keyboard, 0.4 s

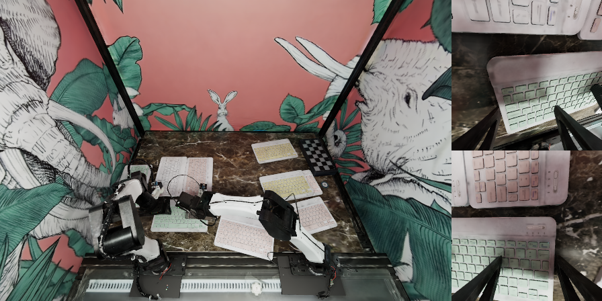R -107 848 340, -17 93 33, 98 17 1, 80. L -281 837 329, 24 97 -2, 97 -24 1, 80. Camera 869, 1 77 64, 100 -1 0

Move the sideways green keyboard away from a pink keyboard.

R> a22 r14 s7 k1 q5 j1 L> a18 r19 s12 q2 x1
